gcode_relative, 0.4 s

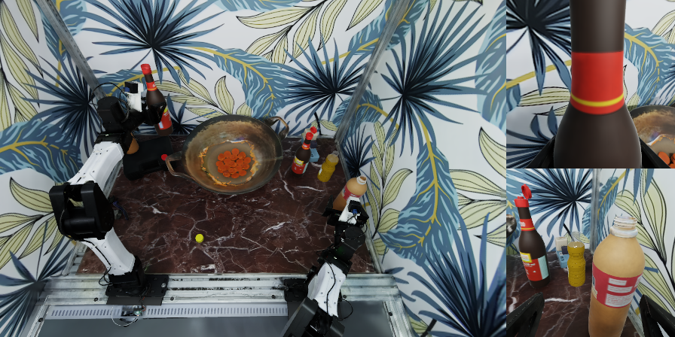R 262 -415 190, 97 -25 -1, -24 -97 4, 92. L 558 291 360, 91 -40 -8, -40 -92 3, 67. Camera -128 -67 902, 59 -2 -81, 2 -100 4

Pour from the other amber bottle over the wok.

T1 G91 G1 X0.0 Y0.4 Z-0.3 A0.2 B0.0 C-0.1 S92.4
T2 G91 G1 X0.9 Y0.1 Z0.9 A0.0 B0.2 C0.3 S25.8
